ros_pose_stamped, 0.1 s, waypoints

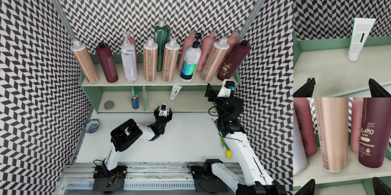R 365 -319 412, 99 -12 7, -12 -99 1, 81. L 388 -54 153, 97 -23 -9, -22 -97 5, 81. Camera -110 65 899, 63 1 -78, 0 -100 -1
right_pose: {position: {x: 0.3648, y: -0.3187, z: 0.4120}, orientation: {x: 0.679, y: -0.036, z: 0.732, w: 0.048}}
right_gripper: {position: 0.0814}
left_pose: {position: {x: 0.3880, y: -0.0541, z: 0.1535}, orientation: {x: 0.737, y: -0.064, z: 0.666, w: 0.095}}
left_gripper: {position: 0.0811}

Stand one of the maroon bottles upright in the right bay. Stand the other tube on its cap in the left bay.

right_pose: {position: {x: 0.3694, y: -0.3713, z: 0.4529}, orientation: {x: 0.693, y: -0.018, z: 0.720, w: 0.029}}
right_gripper: {position: 0.0837}
left_pose: {position: {x: 0.4131, y: -0.1084, z: 0.1684}, orientation: {x: 0.704, y: -0.085, z: 0.699, w: 0.094}}
left_gripper: {position: 0.0762}
